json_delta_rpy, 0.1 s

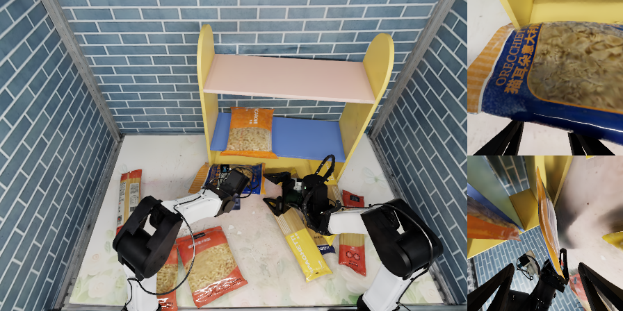R 387 -57 107, 59 75 -31, -45 -1 -89, 91. L 385 92 48, 57 5 -82, 2 -100 -5, 59. Camera -114 59 882, 64 0 -77, -1 -100 -1

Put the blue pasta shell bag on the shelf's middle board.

{"right": {"position": {"x": -0.3, "y": 0.6, "z": -2.1}, "rotation": {"roll": 0.0, "pitch": -0.1, "yaw": -0.1}, "grip": 0.99}, "left": {"position": {"x": 1.2, "y": 0.0, "z": 3.3}, "rotation": {"roll": 0.0, "pitch": -0.1, "yaw": 0.1}, "grip": 0.65}}
